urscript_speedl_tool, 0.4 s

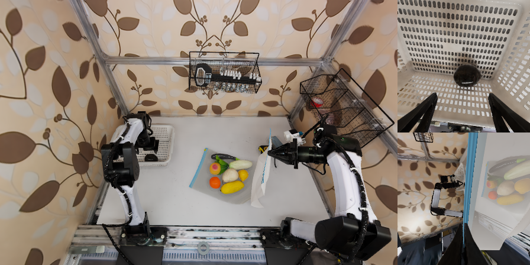R 277 565 358, -86 41 31, 38 91 -15, 3. L -277 782 503, -6 100 -2, 100 6 8, 88. Camera 889, 0 78 63, 100 0 0

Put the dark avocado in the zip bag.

speedl(in_tool([0.000, 0.000, 0.000, 0.00, 0.00, 0.00]), a=5) # right
rq_move(255) # right
speedl(in_tool([-0.002, -0.001, 0.090, 0.00, -0.01, -0.03]), a=5) # left
rq_move(11) # left
